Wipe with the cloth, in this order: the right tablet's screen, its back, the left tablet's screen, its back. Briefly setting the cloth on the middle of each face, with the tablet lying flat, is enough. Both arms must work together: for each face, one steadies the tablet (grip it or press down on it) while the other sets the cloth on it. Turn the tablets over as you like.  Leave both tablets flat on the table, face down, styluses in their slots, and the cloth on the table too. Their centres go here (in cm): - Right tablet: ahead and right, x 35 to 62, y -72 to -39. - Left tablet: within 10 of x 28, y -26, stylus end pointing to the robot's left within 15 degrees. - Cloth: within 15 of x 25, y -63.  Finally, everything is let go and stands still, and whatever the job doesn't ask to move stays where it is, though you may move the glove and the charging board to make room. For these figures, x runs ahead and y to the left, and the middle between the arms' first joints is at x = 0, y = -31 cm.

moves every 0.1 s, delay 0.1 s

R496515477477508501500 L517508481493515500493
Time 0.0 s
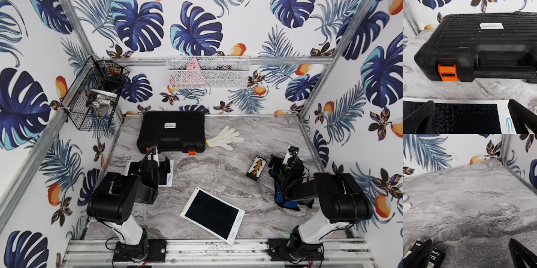C551 R598707380515538591596515478094 L440706378492539592600505506093

R493529453453517502500 L534517462485530500493
R479511451445521505500 L548516438481544500485
R470497453443523506500 L554511425481552499488
R460497456440523510493 L554509418482555500482
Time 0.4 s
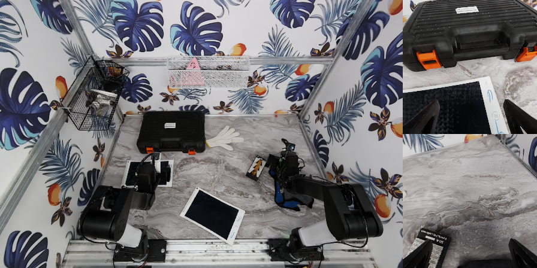C551 R595707377519557580595512470094 L446709370509547588599504487082

R451492458440522514493 L553511414482555501488
R450494465444520516494 L551512415483554503482
R452497468448519517500 L549512415483553505488
R464503474460514514500 L547507420486551507482
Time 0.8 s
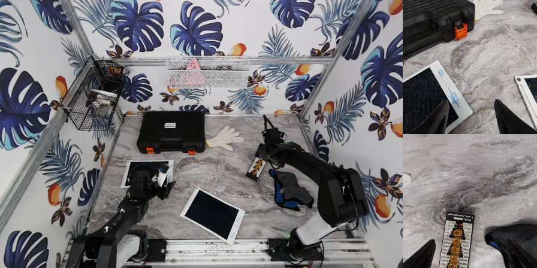C551 R578702378516588545588508452086 L460707346551558564577502437056

R479508478471510510500 L546498426490551508488
R492508477481506505500 L546493430494550508482
R496503484488504502500 L544493432495549509488
R499501487493503500500 L545493434497548510483
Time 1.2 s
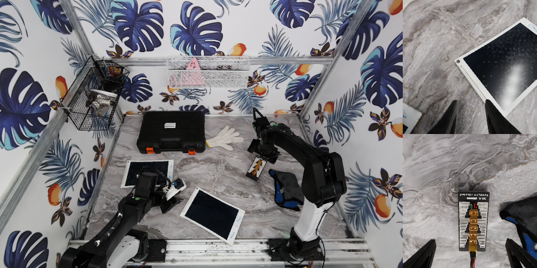C551 R570703375509597521582505443086 L474707327568568528537501407033

R500499492495502500500 L545493436498547510488
R500500494496501499500 L544497442501544509485
R500500495497501499500 L543501448504540508491
R500500496 L537512458504533506493
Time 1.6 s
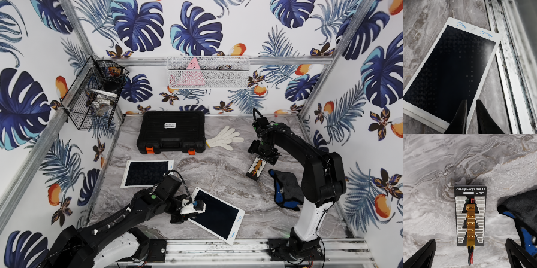C551 R570703374508598518581503442086 L491706306565575490484501401012

R500501497 L532519467504527504500
L521521478503518503493
L514518483502513502500
L510507491502508499500
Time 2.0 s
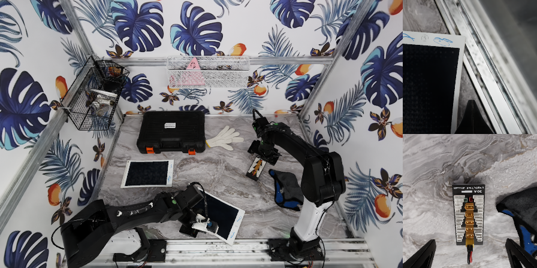C551 R570703373509598516581502441086 L498714294553580472457497410000

L507501497501504499500
L504498499
L502498499
L502498498
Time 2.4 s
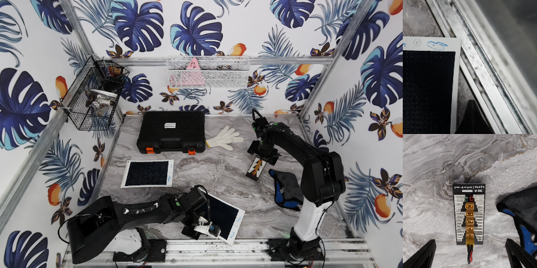C551 R570703373509598516581502441086 L500715293552581471453498412000

L502498498
L502498498
L502498499
L502498500
L501498500
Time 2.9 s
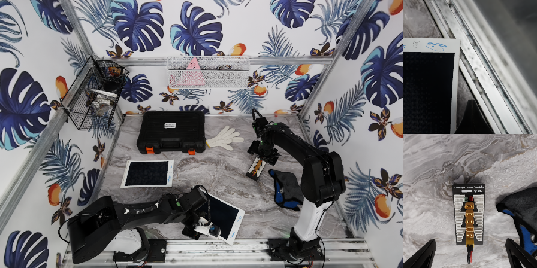C551 R570703373509598516581502441086 L500715293552581471452499412000

hold
hold
L499500498
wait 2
R498507505502499501500 L504506502501501498500
R496514509504499501500 L508512506502501496500
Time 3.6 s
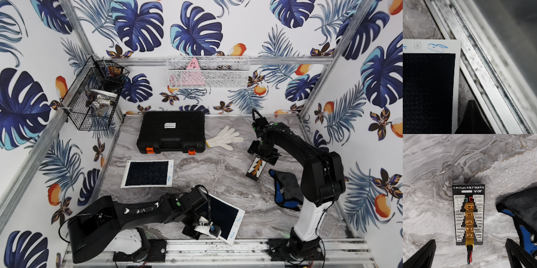C551 R570703373509598516581502441086 L500715293552581471452499412000

R495528508503499501495 L508519506502501496500
R496540504501499501495 L504522505501500497500
R498540500499499500500 L500519502
R499533500 L498515500499500499500
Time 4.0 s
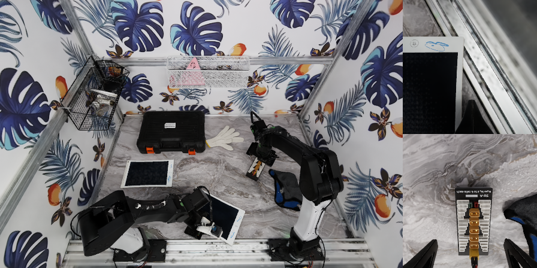C551 R569710374509598518581503442081 L502720294551581471451500413000

R499525501 L497512499
R499523501501500501500 L495512498499499500500
R499523499 L489514498499499503500
R500523498499499500500 L486515498499498506500
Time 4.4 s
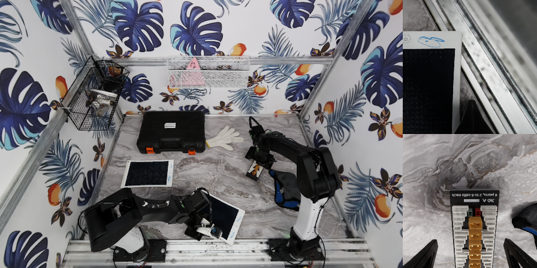C551 R569717375509598518581503442081 L502724294551581470451499413000

R500520495498499500500 L487512499499498505500
R501517494 L487512499499498505500
R501513494498500500460 L487512499499498505500
R501510495498500500460 L487512499499498505500
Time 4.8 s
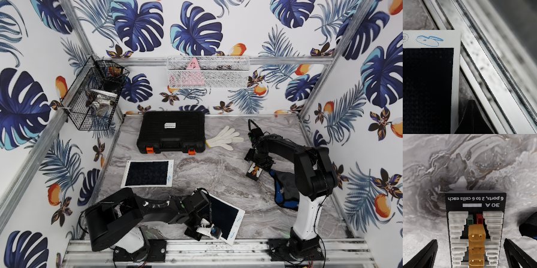C551 R569721374509598517581503442072 L502724293551580470450499413000

R500508496498499500460 L487512499499498505500
R500508496498499500460 L487512499500498505500
R500508496498500500460 L487512499500498506500
R500508496498500500460 L488512498500498506500
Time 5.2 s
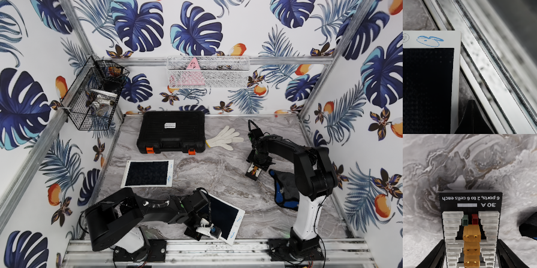C551 R569721374509598517581502442061 L502724293552580469451499413000

R500508496 L488512498500498506500
R500508496 L488512498500498507500
R500508496 L487512499500498507500
R500507496 L487512499501498507500
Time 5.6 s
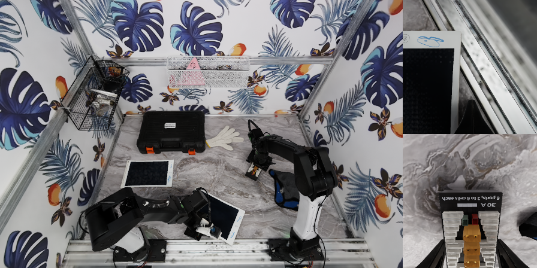C551 R569721374509598517581502442061 L502724293553579469451499413000

R500508496 L487512499500498507500
R500508496 L487512499500498507500
R500508496 L487512498500498507500
R500508496 L487512499500498507500
R500508496498500500514 L495506504501499504500
R500509496498500500513 L503501509502499501500
R500509496498500500512 L508500514
R500502498 L513499519503499500500
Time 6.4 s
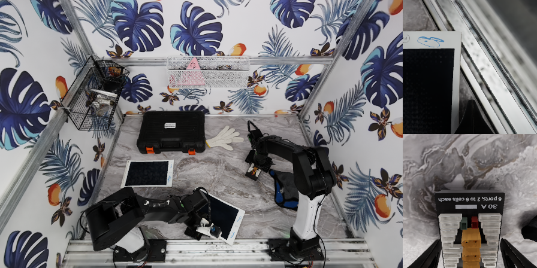C551 R570724373510598515581501442072 L502724294553579469450499413000

R499496501501500501460 L516499523504499500500
R499496501501500501460 L517499525504499500500
R499496500501500501460 L518500526503499501500
R499496500501500501460 L518500527503499501500
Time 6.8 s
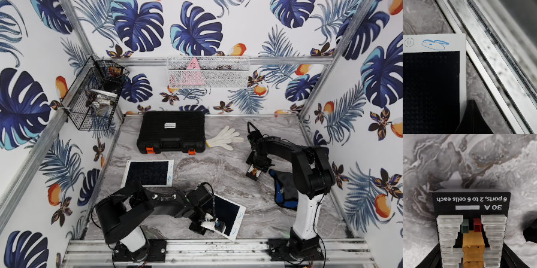C551 R570725373510598515581500442061 L507724299553579469450499413000

R501487495498499500460 L518500527503499501500
R502477490496498500490 L517500526503499501500
R507462499497495500490 L517500526
R511448509499492501490 L517500526
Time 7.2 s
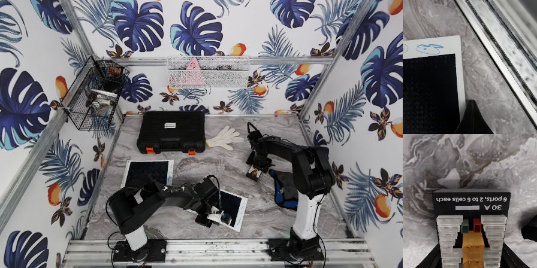C551 R570724371510599512582498443061 L513724306553579469451499413000

R528448531503488502490 L516500527
R546456544505485502490 L516501526
R562471544504483501490 L516501525
R566486539501482500490 L516501525
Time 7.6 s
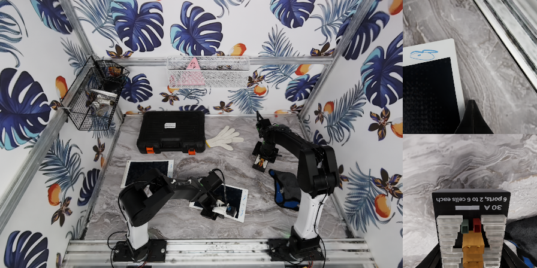C551 R578711381507599516587502450061 L518724313553579469451499413000

R565499532498480500490 L511496520501499503500
R563501529497480501490 L507492516500499503500
R565497529500481501490 L503481509
R567493530502482500490 L503471505501500500500
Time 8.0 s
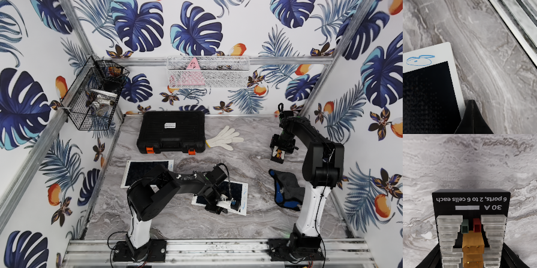C551 R601712392504599515592502462061 L522723318551580469451497413000

R561503525504485499490 L502475503
R554514521504487499490 L503478503502500498500
R536524512502491500490 L504481504503500497500
R523526512503495500490 L506483506503500496500
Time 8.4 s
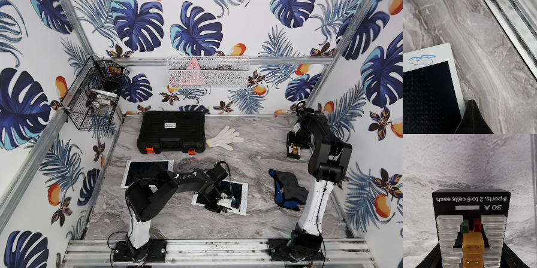C551 R622715398504599516596501471061 L521721317549581467451494413000

R510518511504497500490 L507482506503500496500
R504512510504498500490 L507482507504500495500
R503509506 L507484506503500496500
R503509504501499501490 L504490504502500497500
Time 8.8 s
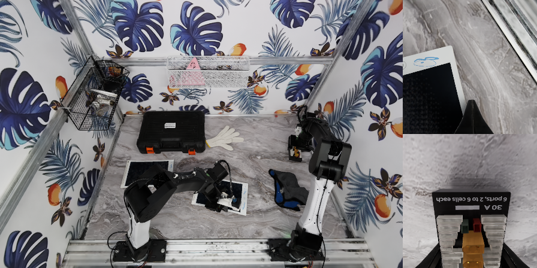C551 R625721399503599516596501474061 L522719318549581468451495413000

R502507503 L502497502
R502505504
R503501504502500501528
R503499505502500500528
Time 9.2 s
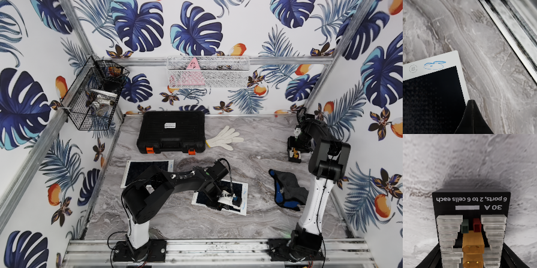C551 R625724399502599515597502474062 L523716319552580470451499413000

R503499505502500500525
R503500504
R503500503
R502500503
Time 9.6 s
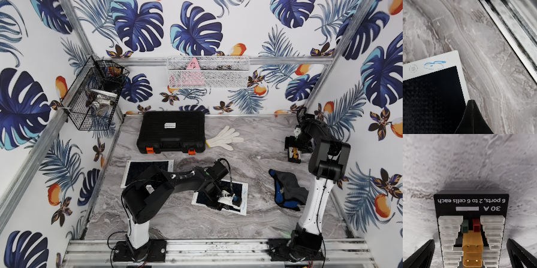C551 R625724400502599516597502474088 L523716319552580470451499413000

R501500503
hold
hold
hold
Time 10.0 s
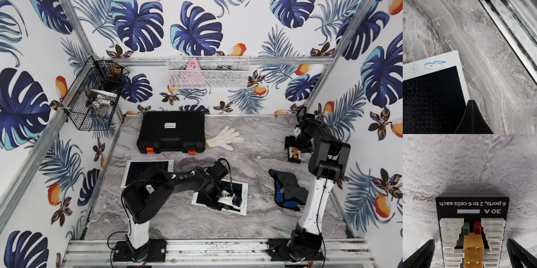C551 R625724400502599517597502475088 L523716319552580470451499413000

hold
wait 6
R498489493498500501500 L490495504492486507500
R497478487496500502500 L479489507483472515500
R495459483496500501500 L469483517476458519500
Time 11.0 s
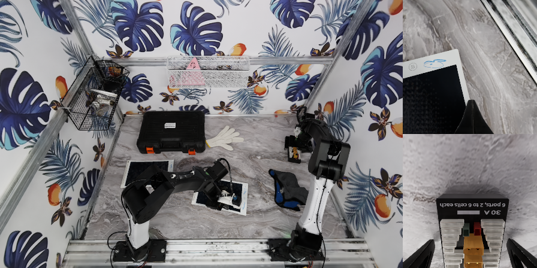C551 R625723400502599516597502475088 L522716319551580470456495411000

R494441482 L465477524474449521500
R488430475502501499505 L464481530474444521500
R482422470506501498505 L466487531474443521500
R472438454505500499500 L466492532475443520500
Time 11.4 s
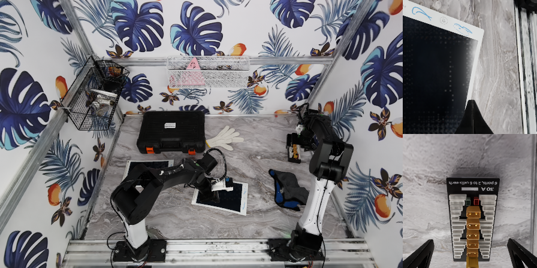C551 R624712396501599514597503475091 L511712326550582474505467406000

R464461443502498500500 L466494532475443519500
R458485432496496501500 L467494533477445517500
R458495431494495502500 L469494534479446515500
R461494433494494501500 L473499532483452513500
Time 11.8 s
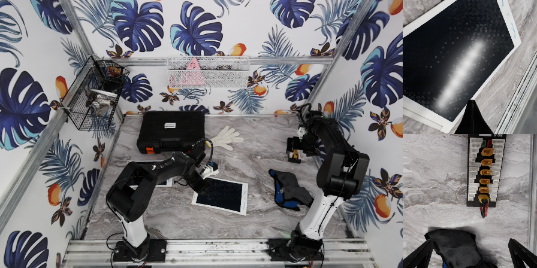C551 R613701377500599512598503478093 L501712335549585480558451435000

R463491434494493501500 L475505529485456512500
R466489438494493500500 L480508522488467510500
R469491440493493500500 L483510517491476508500
R475494450494495500500 L490509512495486506500
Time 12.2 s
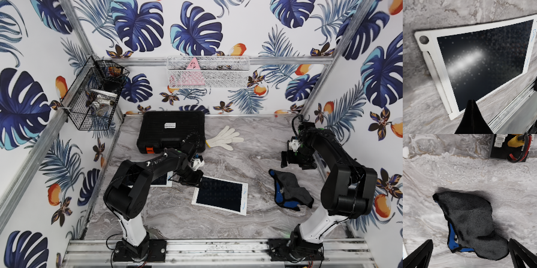C551 R601700358498600506599503487093 L494712343548586486582450471000

R481496459495496500500 L494508508497492505500
R489497473497498499500 L497506506499496504500
R495498482 L497505505500497504500
R498498487 L497505505500498504500
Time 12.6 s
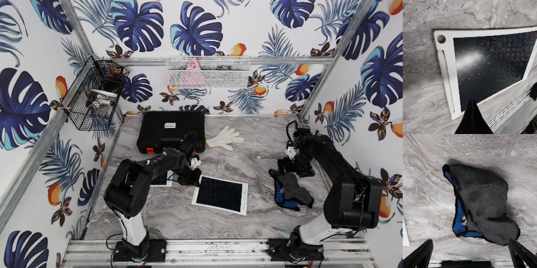C551 R596699349497600502600503492093 L492713344548587487584450479000

R499498488 L497505505500498504500
R498498489 L498503504500499503500
R498497489 L499501504
R499497491 L500499503
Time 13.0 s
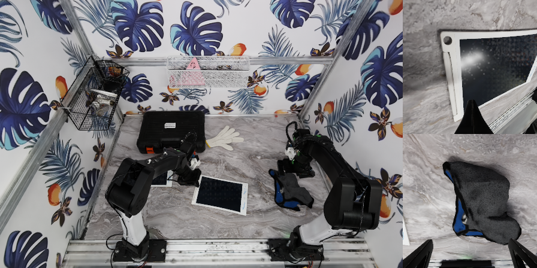C551 R595699348497600502600503492093 L492714345546588487586452481000

R500498494
R501500496
R501501498 L499500498
hold
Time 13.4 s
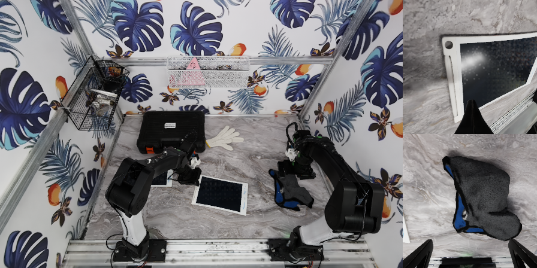C551 R595698346498600501600502491093 L492714346546588488586453480000

hold
hold
hold
hold
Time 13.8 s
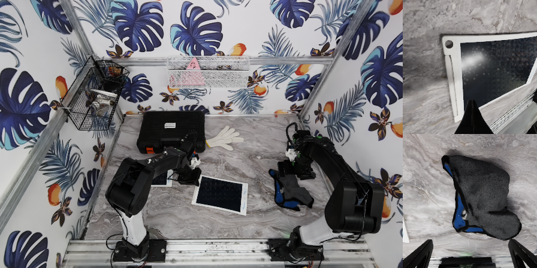C551 R595698346498600501600502491093 L492714346545588488586453480000

R505504502501505490500
R510508503501510481500
R506517504502511473500
R503522506503511469500
R500531506502507476500
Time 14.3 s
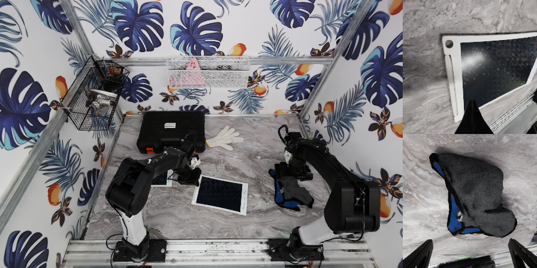C551 R595701345515599500598485488093 L492714345545588488586453480000

R500537507501505484500
R503536507502504491500
R503533509503502496500
R502531508503501498500
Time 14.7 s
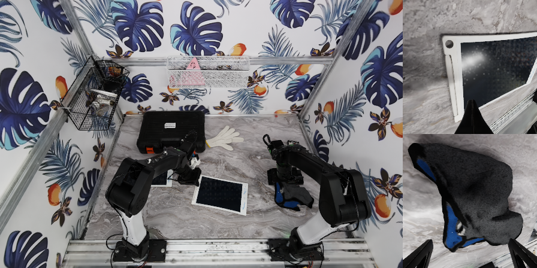C551 R594711344530595497594470486093 L492714346545588488586453480000

R502530506501501498500
R501525503499501499500
R500519500498501499500
R499514499498500500500
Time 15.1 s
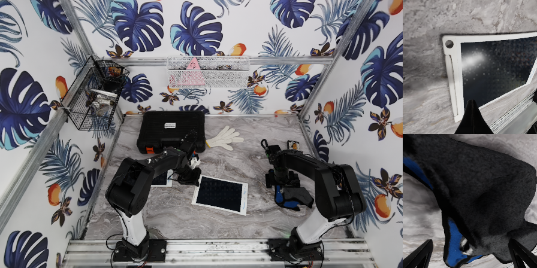C551 R594719344530595497594470485093 L492714346545588488586453480000

R498512498498500501500
R498511498498500501460
R498509499498500501460
R498508500498500501460
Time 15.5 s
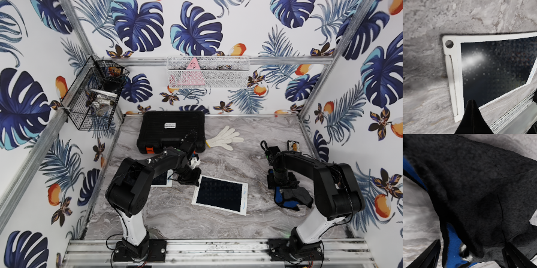C551 R594720343530595497594470485064 L492714346545588488586453480000

R499507500498500501460
R498508499498500501460
R496515496497501503467
R494514497497501504471
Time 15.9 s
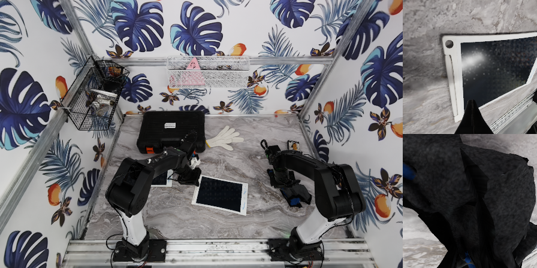C551 R595718344533594498593467485031 L492714346545588488586453480000

R494514497497501504471
R494514496496501504471
R494514496496501504490
R494514496496501504490
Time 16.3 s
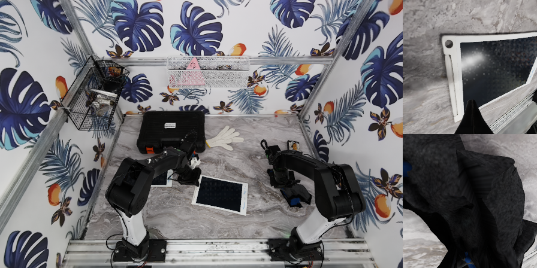C551 R595718344533594498593467485030 L492714345546588488586453480000

R494514495496501504490
R494513495496501504490
R494514495496501504490
R494514495496500504490
R494514495496500504490
R494513495496500504490
R494514495496500504490
R497498488493501503490 L502507499501500500500
R500483481490501501490 L503513498502500499500
R494457482490503502490 L502518496
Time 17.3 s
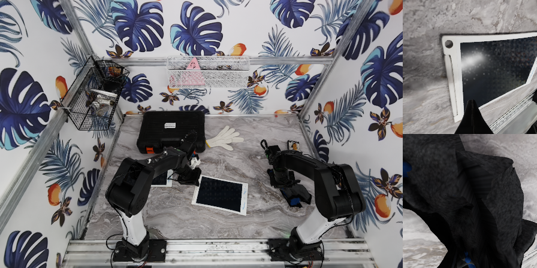C551 R595718344533594498593467485030 L492714345546588488586453480000

R490433482492504503490 L500521493
R470423495500506507490 L499519494499500501500
R453426500505507511490 L499518495
R432454499504508515490 L499518496
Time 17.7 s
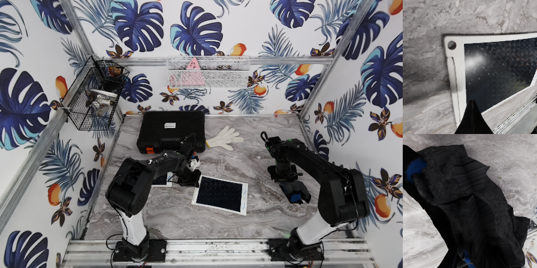C551 R588702344527596495595473483030 L492717345547588490585452480000

R421478498503509518490 L498519494
R416492496502509518490 L496520492497500503500
R414497500502509519490 L495520491496500503500
R412496504503509519490 L492521490496500505500
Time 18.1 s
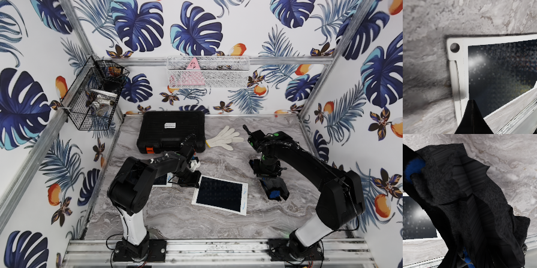C551 R563694343510600499598491481030 L492720345546588490586452480000

R411495508505509520490 L489523488496500507500
R409494511507508521490 L490519489496500506500
R409494513508507521490 L492516491497500505500
R420506515508505519490 L494514493498500505500
